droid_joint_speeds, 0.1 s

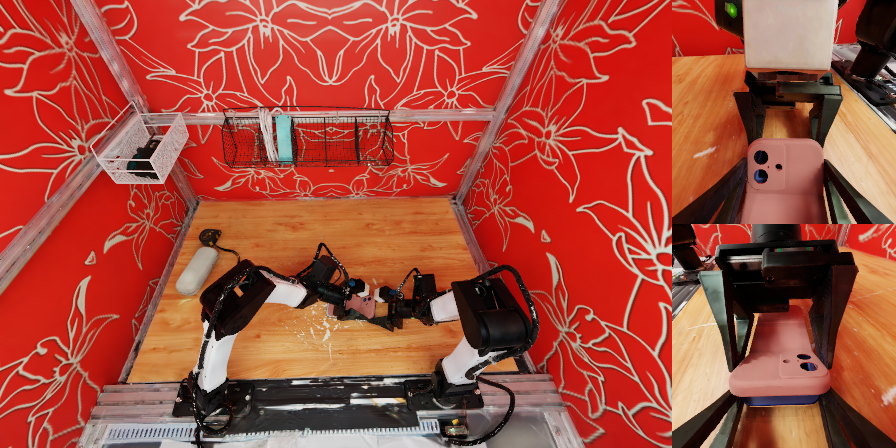R joints 4 95 21 13 -60 -57, 232 -140 20, 18 88 -44, 98 -21 -1, 71. L joints -45 120 59 21 49 32, 238 -111 39, -17 -89 -42, -98 19 0, 74. Camera -131 -14 866, 65 -1 -76, -2 -100 0

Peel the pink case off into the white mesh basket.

[-0.01, 0.00, 0.00, 0.00, 0.00, 0.00, 0.68, 0.08, 0.03, -0.21, 0.72, 0.24, -0.34, 0.65]
